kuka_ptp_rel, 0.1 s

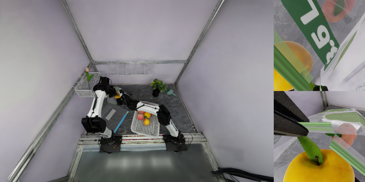R joints 61 128 108 -4 12 23, 352 242 204, 63 66 -40, 60 -75 -28, 68. L joints 1 90 96 -66 14 -109, 378 271 267, 48 -25 -84, 85 34 39, 1. Camera -115 66 884, 64 -2 -77, -2 -100 0

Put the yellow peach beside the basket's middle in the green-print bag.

R: PTP_REL {A1 0.08, A2 0.66, A3 1.06, A4 -1.04, A5 0.48, A6 0.81}
R: GRIP(52.0)
L: GRIP(0.0)
